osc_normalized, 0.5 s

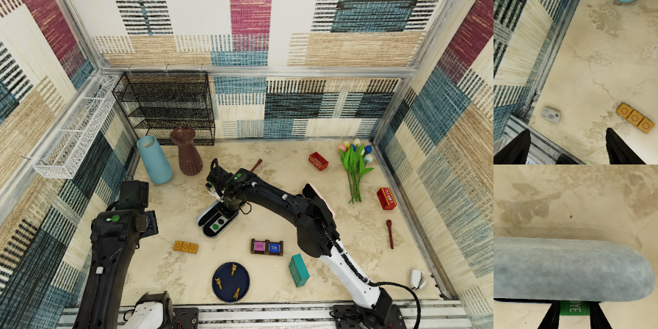R 341 119 52, 16 18 -97, 75 -66 0, 29. L 205 383 207, 35 42 -84, 40 -87 -28, 71. Camera -108 54 875, 63 0 -77, -1 -100 -1

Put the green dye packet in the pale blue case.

[0.010, 0.003, -0.092, -0.011, 0.006, -0.012, 0.50, 0.000, 0.000, 0.000, 0.000, 0.000, 0.000, -0.55]
